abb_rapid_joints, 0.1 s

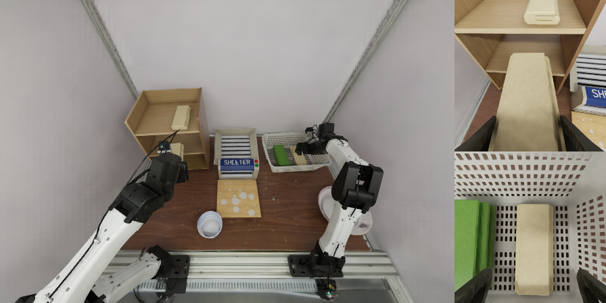R joints -13 123 104 -40 -8 -13, 535 -404 106, 52 2 -86, 4 -100 0, 90. L joints -30 59 68 -48 -35 -20, 295 252 313, 84 19 -51, 17 -98 -7, 71. Camera -42 39 795, 64 1 -77, 0 -100 -1
T_ROB_R: MoveAbsJ [-13.3,123.3,104.3,-40.0,-7.8,-13.3], vmax, fine, tool0;
T_ROB_R: g_MoveTo 89.7;
T_ROB_L: MoveAbsJ [-29.6,58.8,68.2,-47.7,-34.9,-19.7], vmax, fine, tool0;
T_ROB_L: g_MoveTo 70.6;

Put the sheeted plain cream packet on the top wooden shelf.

T_ROB_R: g_MoveTo 90.2;
T_ROB_L: MoveAbsJ [-17.8,58.8,73.7,-48.1,-18.1,-10.8], vmax, fine, tool0;
T_ROB_L: g_MoveTo 64.1;
